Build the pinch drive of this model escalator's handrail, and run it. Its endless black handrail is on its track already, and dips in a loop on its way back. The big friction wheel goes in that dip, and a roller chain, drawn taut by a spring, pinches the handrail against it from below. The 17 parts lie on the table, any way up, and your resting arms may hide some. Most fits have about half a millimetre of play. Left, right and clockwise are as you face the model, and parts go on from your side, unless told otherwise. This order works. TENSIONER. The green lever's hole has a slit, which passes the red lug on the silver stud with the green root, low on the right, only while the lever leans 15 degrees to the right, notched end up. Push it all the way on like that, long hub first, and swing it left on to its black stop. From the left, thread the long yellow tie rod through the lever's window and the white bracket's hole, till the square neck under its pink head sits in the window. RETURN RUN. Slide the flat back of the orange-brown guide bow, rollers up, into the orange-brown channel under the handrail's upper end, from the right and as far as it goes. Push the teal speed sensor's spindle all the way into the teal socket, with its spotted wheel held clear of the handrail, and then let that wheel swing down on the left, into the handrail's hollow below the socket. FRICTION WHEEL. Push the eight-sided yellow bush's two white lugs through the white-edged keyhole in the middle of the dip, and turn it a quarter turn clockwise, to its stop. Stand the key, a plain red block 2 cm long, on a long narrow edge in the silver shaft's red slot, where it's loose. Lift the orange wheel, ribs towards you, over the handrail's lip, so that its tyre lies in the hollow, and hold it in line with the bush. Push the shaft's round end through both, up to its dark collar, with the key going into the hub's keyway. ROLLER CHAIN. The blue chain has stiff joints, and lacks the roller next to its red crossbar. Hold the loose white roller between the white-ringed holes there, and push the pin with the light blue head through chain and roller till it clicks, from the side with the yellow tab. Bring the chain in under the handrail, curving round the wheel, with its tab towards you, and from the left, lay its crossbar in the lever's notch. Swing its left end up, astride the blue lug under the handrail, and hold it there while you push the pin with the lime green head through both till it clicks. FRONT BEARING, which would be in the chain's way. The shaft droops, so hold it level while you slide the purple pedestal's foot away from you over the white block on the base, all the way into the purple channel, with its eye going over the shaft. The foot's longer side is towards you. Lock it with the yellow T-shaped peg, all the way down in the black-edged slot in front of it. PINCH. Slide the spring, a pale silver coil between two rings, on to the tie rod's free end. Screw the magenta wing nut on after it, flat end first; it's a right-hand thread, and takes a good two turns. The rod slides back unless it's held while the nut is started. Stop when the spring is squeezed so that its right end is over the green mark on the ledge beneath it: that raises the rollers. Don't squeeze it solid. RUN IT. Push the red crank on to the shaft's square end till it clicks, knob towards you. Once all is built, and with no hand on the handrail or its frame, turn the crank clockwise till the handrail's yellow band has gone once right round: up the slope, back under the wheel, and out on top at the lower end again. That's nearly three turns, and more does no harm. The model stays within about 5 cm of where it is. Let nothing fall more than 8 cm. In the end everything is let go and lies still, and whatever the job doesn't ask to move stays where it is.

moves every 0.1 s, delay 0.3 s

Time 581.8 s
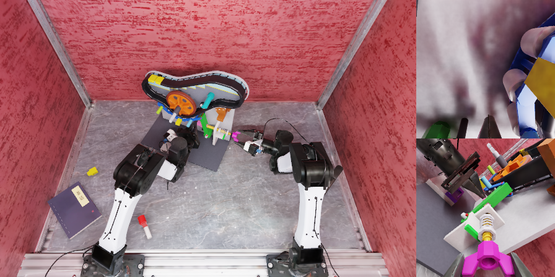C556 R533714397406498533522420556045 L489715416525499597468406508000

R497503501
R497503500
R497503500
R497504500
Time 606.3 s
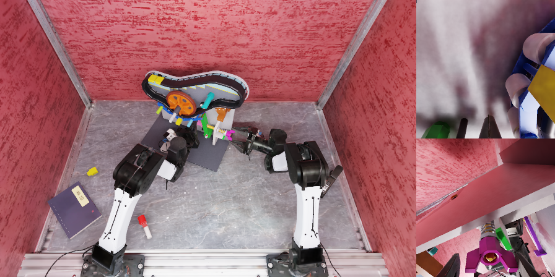C556 R528716402409503541485590460055 L489715416526499596468406508000

R500500500559500476500
R500500500567500472500
R500499500572500470500
R500499500574500469500
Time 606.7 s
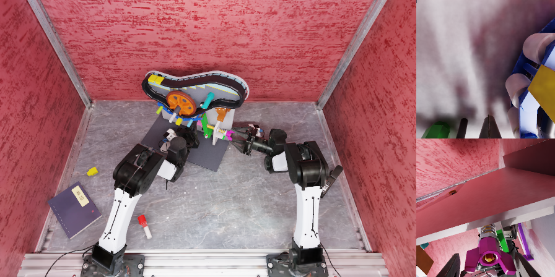C556 R528716402409503542491596473055 L489715416526499596468406508000

R500499500575499469500
R500499500576499469500
R500499500576499469500
R500499500576499469500
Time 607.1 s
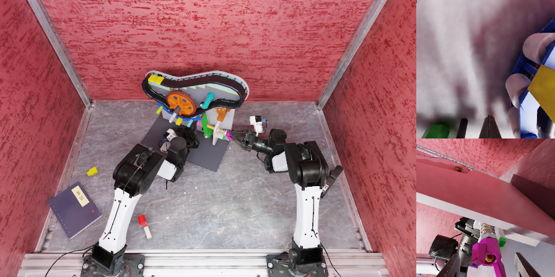C556 R528714402409499542520587545055 L489715416526499596468406508000

R500498500576499468500
R500497500576499468500
R500497500576499468500
R500497500576499469500
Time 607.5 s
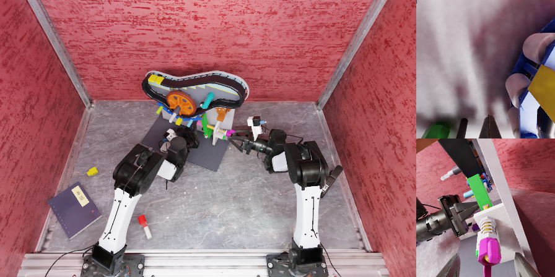C556 R528714401408497540536537586055 L489715416526499596468406508000

R500497500575499469500
R500497500575499469500
R500497500554499477500
R500497500533499486500
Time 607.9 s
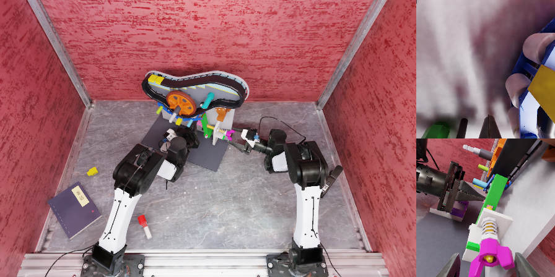C556 R527714399407497536534459585055 L489715416526499596468406508000

R500497500516499493500
R500497500508499497500
R500497500503499499500
R500497500
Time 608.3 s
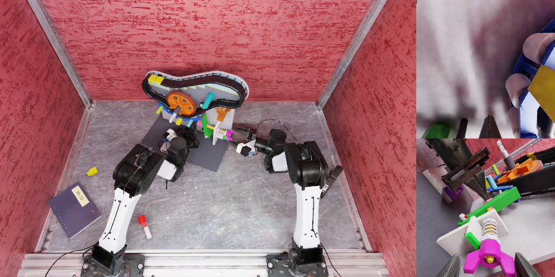C556 R527715399406499534517412544055 L489715416526499596468406508000

R500497500
R500497500
R500497501
R500497501
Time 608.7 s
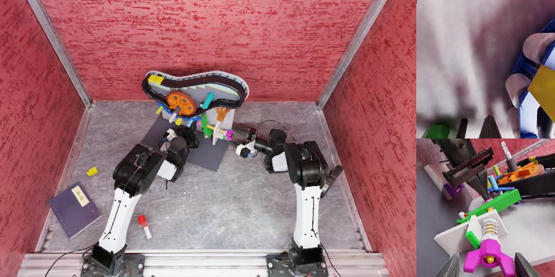C556 R527716399406500534515409539055 L489715416526499596468406508000

R500497501
R500497501
R500497501
R500497501
R500498500
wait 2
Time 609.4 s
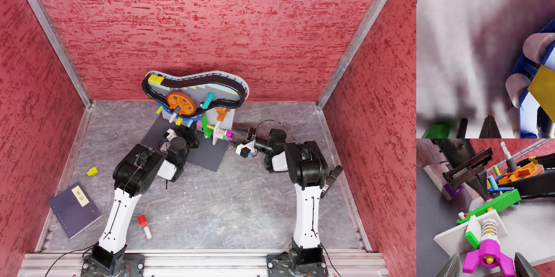C556 R527715399406499534515409540055 L489715416526499596468406508000

hold
hold
R500498500
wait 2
R500498501494500503500
R500498501487500505500
R500498501488500505500
R500498501492500503500
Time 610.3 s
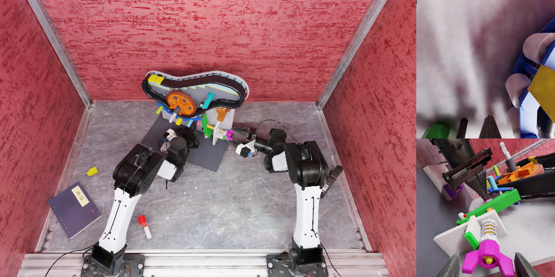C556 R527715399406499534515410541055 L489715416526499596468406508000

R500497501497500502500
R500497501
R500497501500500501460
R500496501501500500460
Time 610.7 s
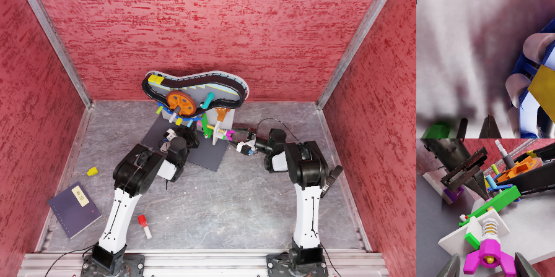C556 R527715399406499534518415550055 L489715416526499596468406508000

R500497500501500500460
R500497500501500500460
R500498500501500500460
R500498500481500508490
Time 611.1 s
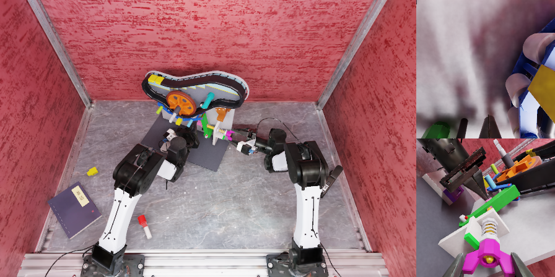C556 R527715399406499534519416551046 L489715416526499596468406508000

R500498500461500517490
R500498500445501524490
R500498500437501527490
R500498500433501529490
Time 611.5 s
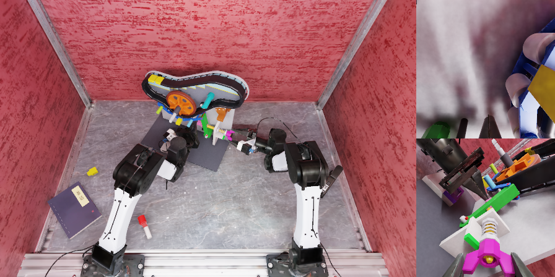C556 R527715399406499534520418554046 L489715416526499596468406508000

R500498500431501529490
R500498500430501530490
R500499500429501530490
R500499500428501530490
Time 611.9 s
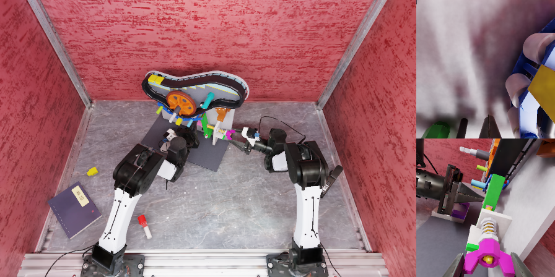C556 R527714400407497536536474590046 L489715416526499596468406508000

R500499500428501531490
R500500501427501531490
R500500500428501530490
R500501501428501530490
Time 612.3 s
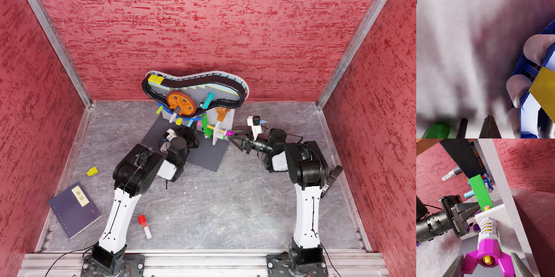C556 R528714401408498539533546582046 L489715416526499596468406508000

R500502501426501530490
R500502500427501530490
R500503500426501530490
R499503499446501522490
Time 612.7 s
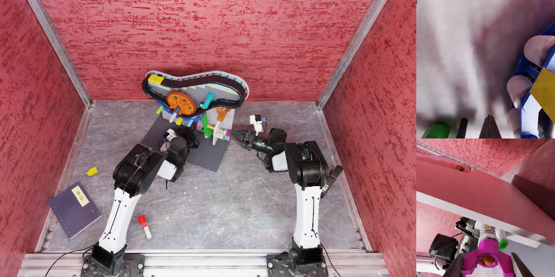C556 R528714402409500541514594531046 L489715416526499596468406508000

R499503499466501514490
R499503499482501507490
R499503499491500503490
R499503499496500501490
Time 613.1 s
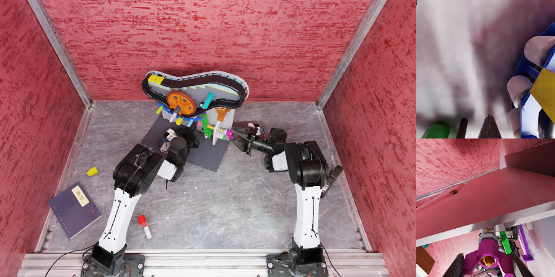C556 R528715403409503541489595471046 L489715416526499596468406508000

R499503498
R499503499
R499503499
R499503498
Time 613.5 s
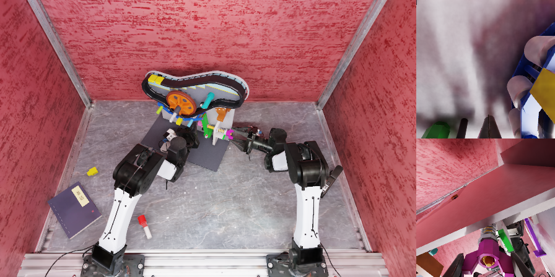C556 R528715403409503541485591461046 L489715416526499596468406508000

R499503498
R499503499
R500503499
R500503499
R500503499
R500503499
R500503499
R500503499
R500503499
R500502499
